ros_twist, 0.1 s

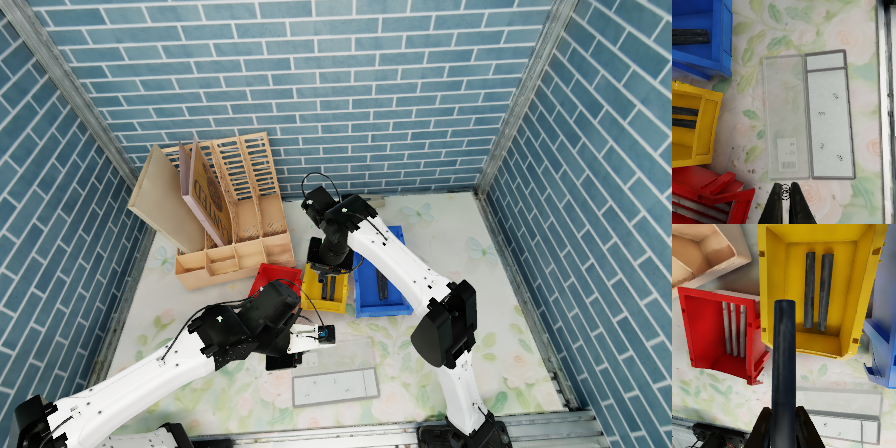R 349 -14 186, 9 27 -96, -14 -95 -28, 14. L 177 31 164, 12 -46 -88, -99 1 -14, 4. Camera -61 -36 888, 62 -2 -79, -6 -100 -2

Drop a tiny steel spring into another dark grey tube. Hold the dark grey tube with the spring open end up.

right_twist: {linear: {x: -0.047, y: 0.009, z: 0.023}, angular: {x: 0.22, y: 0.34, z: -0.29}}
right_gripper: {position: 0.000}
left_twist: {linear: {x: 0.025, y: 0.003, z: 0.095}, angular: {x: -0.46, y: -0.09, z: 0.19}}
left_gripper: {position: 0.001}
